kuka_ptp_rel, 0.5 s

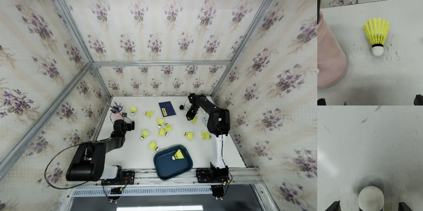R joints 6 134 112 -69 0 -50, 443 -249 32, 0 0 -100, 83 -55 -1, 57. L joints -2 85 24 34 -2 5, 380 300 78, 88 2 -47, -2 -100 -9, 89. Camera -58 53 791, 65 -2 -76, -2 -100 1

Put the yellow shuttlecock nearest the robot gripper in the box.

R: PTP_REL {A1 -0.02, A2 -0.31, A3 -0.44, A4 0.36, A5 -0.03, A6 -0.40}
R: GRIP(58.5)
